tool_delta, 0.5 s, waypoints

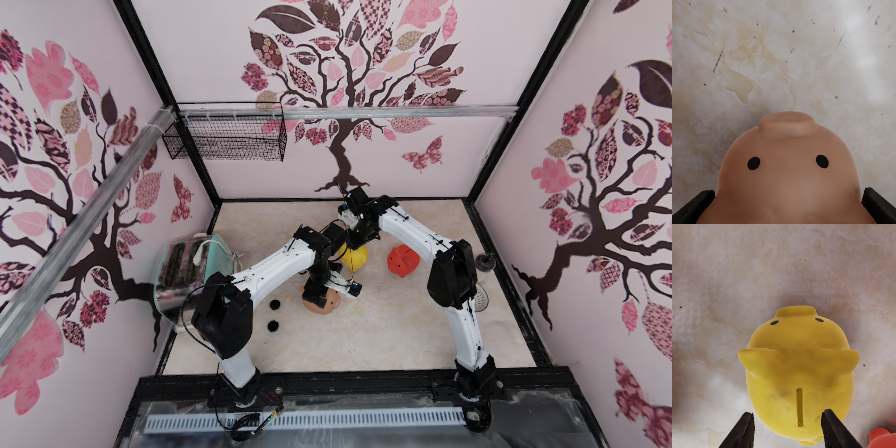R 61 751 551, -22 95 24, 81 4 58, 41. L -29 753 369, 13 99 -5, -39 1 -92, 83. Camera 883, 0 76 65, 100 0 0

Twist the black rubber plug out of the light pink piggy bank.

R478499459533529514466 L522499472504538477459
